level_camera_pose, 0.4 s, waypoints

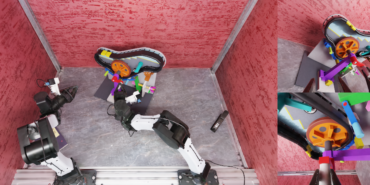R -83 759 566, -8 -6 99, -10 99 5, 16. L -330 760 549, 53 9 84, 68 -65 -35, 35. Camera 962, 2 82 57, 100 -3 0
R479690391492494599490599505016 L418690387553509584568435465035

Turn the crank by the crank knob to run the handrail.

R477697392492497600494600503012 L418690387553509584568435465034
